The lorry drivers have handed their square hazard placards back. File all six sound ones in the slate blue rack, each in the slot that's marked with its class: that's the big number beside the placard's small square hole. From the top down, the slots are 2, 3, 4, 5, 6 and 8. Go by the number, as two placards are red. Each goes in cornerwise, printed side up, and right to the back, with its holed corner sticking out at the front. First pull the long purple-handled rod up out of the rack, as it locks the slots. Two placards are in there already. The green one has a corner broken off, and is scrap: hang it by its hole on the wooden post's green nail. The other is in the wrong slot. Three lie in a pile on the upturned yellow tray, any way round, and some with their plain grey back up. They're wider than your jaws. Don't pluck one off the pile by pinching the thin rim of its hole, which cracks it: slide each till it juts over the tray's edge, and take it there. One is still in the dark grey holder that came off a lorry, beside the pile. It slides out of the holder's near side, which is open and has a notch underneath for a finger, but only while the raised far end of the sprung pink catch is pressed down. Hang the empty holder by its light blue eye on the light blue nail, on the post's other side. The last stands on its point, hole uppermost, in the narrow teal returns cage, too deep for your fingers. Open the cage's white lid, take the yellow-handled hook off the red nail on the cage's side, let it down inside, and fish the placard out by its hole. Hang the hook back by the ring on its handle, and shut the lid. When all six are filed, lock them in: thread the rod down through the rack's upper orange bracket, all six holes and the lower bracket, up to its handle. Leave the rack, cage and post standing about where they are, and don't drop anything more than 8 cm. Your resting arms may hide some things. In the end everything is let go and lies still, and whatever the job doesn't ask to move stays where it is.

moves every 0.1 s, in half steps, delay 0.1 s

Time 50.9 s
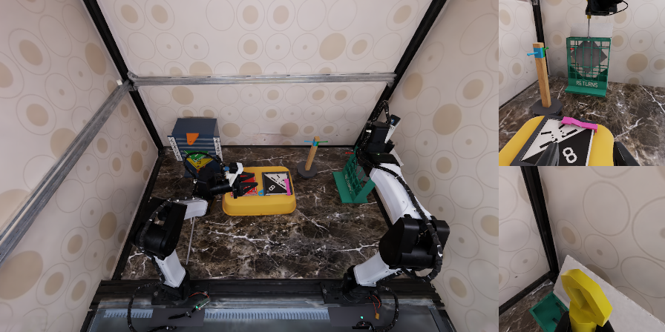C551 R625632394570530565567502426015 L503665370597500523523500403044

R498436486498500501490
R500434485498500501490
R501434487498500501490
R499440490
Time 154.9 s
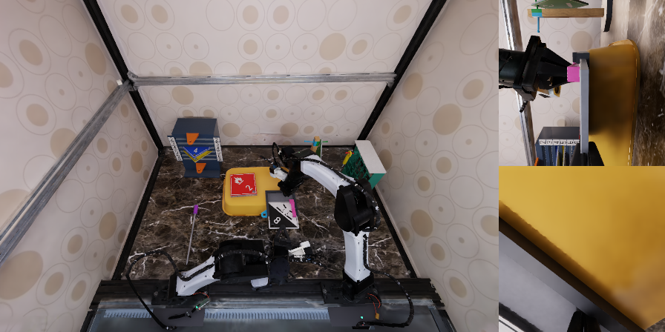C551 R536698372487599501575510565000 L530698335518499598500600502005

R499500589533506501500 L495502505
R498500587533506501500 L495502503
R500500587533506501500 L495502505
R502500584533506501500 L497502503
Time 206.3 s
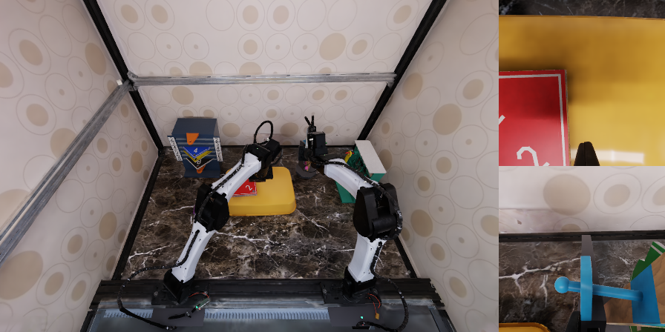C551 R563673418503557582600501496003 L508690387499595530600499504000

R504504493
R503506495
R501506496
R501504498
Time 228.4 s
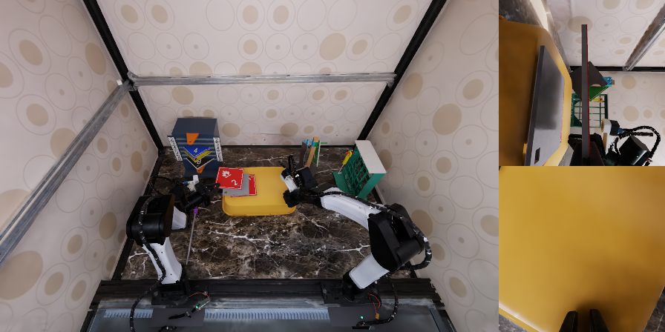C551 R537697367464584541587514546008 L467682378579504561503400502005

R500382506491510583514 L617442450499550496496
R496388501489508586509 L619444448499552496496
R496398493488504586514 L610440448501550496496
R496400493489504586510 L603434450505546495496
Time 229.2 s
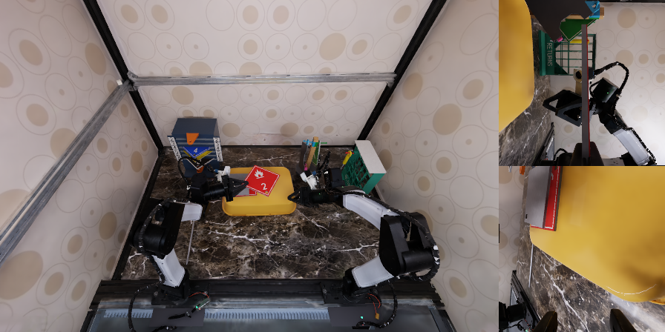C551 R540687360417550523554583513043 L496670368596501526501400502005

R507378519505504575512 L507478486506508498496
R510380522508504570508 L505476486508506498496
R511382532510502561500 L505476488508506498496
R511382543512502555500 L505476488508506498496
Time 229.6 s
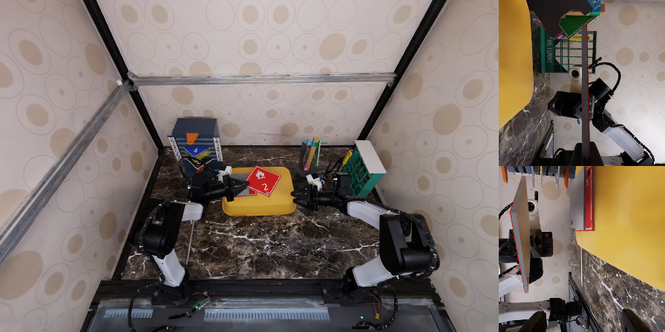C551 R541681359405523523523597497055 L497670368597502526501400502005

R509388558514504544500 L505476488506506498496
R509390564516504537500 L504482493506504498496
R490402556523504525500 L503488497
R471412547529504515500 L500498500
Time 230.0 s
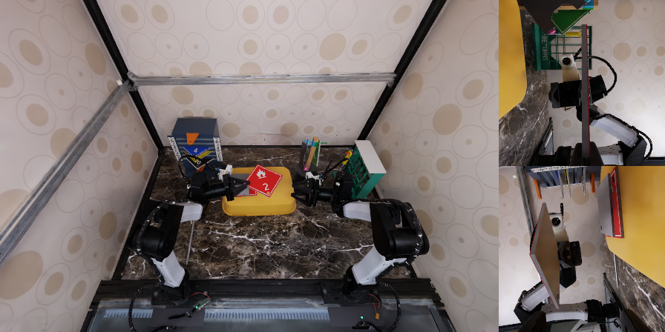C551 R540677366403508523504599484056 L497667367597500523500400499005

R476412535535504507500
R487418530538508504500
R506428531536512503500
R513432532534514503500
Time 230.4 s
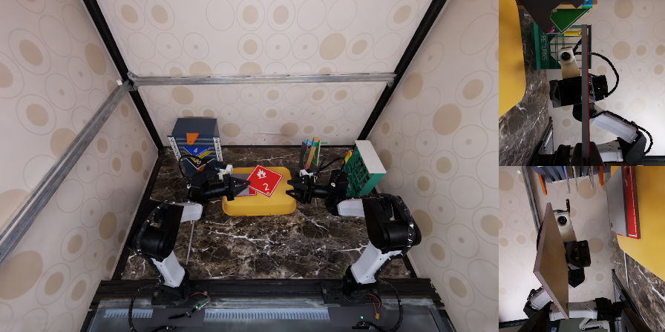C551 R535675367402505519502599484056 L497667367597500523500400499005

R512434530534512503500
R513434527536512503500
R512438524533510501500
R510450516527508501500
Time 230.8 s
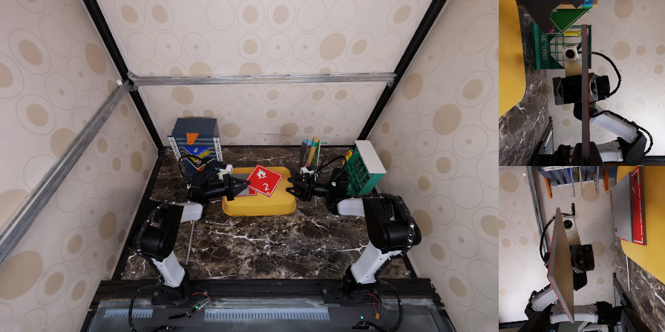C551 R536671369403503522501599490056 L497667367597500523500400499005

R506460507521504503500
R502474501515502502500
R502488499508500500500
hold
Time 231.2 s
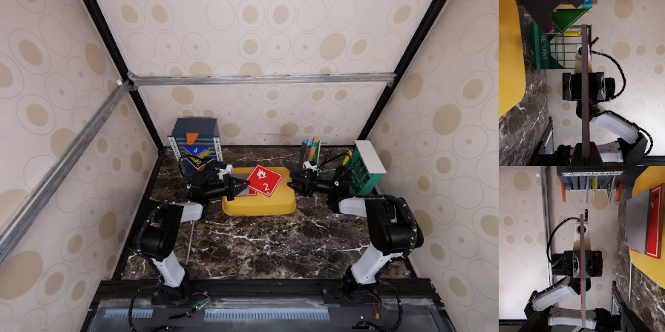C551 R537666370403500525500600499056 L497667367597500523500400499005

hold
hold
R500506500
R500506500
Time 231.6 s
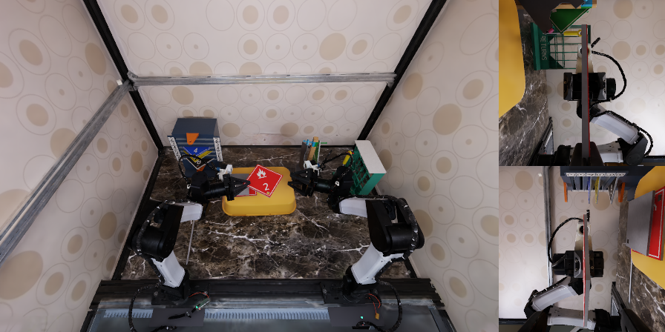C551 R537666370403500525500600500056 L497667367597500523500400499005

R500506500
R499504498
R499504498
hold
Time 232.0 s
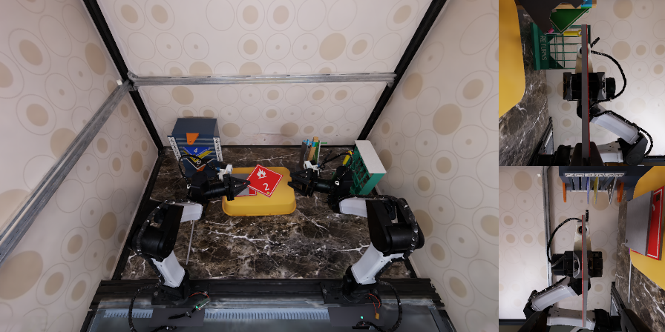C551 R537666370403501525501600499056 L497666367597500523500400499005

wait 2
R493500504
R486502508500502500500
R466502513
R451506517
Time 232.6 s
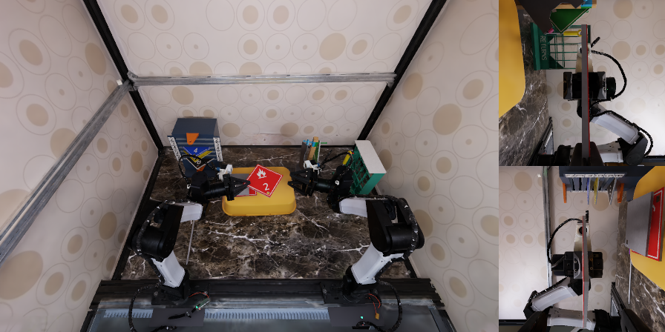C551 R536666371403500525501600500056 L497666367597500523500400499005

R443510519498502501489
R445518521496502501489
R454520521494502502477
R455516518496502501483
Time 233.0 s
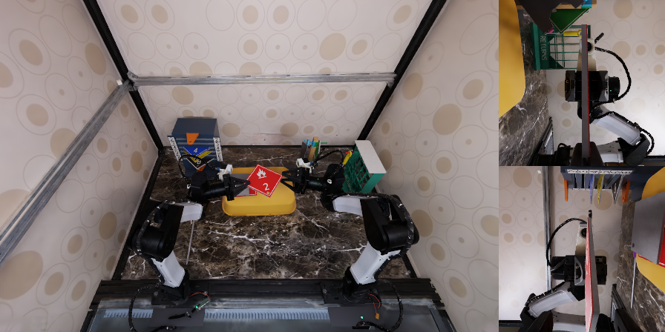C551 R527665373403500524501600501037 L497666367597500523500400499005

R469510514496502501491
R482510511
R492514508
R494516508
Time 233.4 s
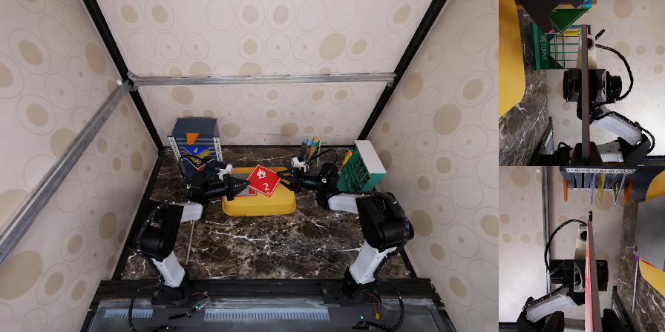C551 R524665374403500524500600502029 L497666367597500523500400499005

R493516506494502502471
R493516506494502502471
R495510503496502501490 L500504500
R494504502 L502504499
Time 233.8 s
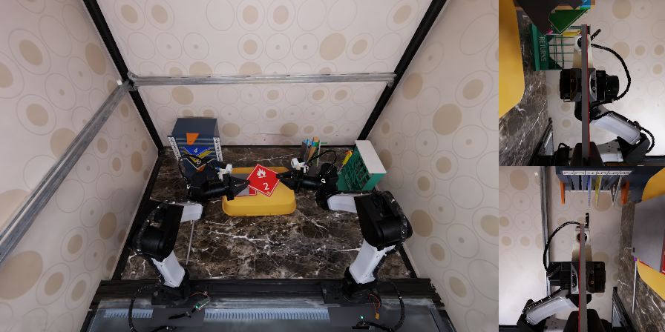C551 R524666374403500524500600500005 L497666367597500524500400499005

R496504501
R496504501
R496502501
hold
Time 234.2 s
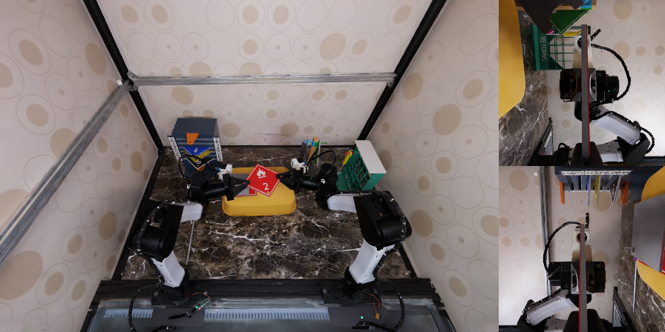C551 R524667374403500524500600499005 L497666367597500524500400499005

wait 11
L501502498500502500526
L501502498500502500526
L501502498500502500518
R512502497 L496502501
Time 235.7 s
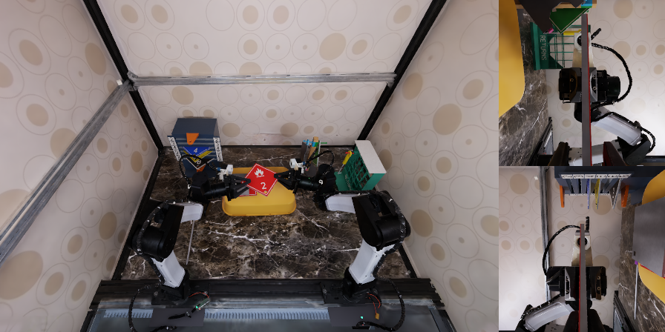C551 R521667375404500527500600499005 L498667366597500523500400499029

R511502495502494499496 L495500503
R511502493502494499496 L494500502
R507502494502494499496 L482500496500502500506
R502502493500494500496 L472500489500504500506
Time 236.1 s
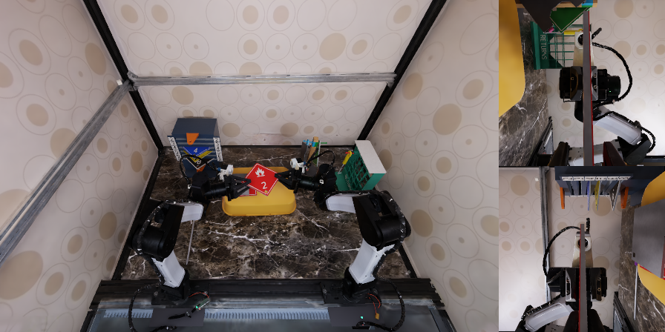C551 R523667375404500527500600499005 L498667366597500522500400499032

R498502492 L444500490500498500518
R499500496 L423500489500494500515
R503498503500520500496 L433494481502464499513
R507498511500542500496 L453484471504440499506
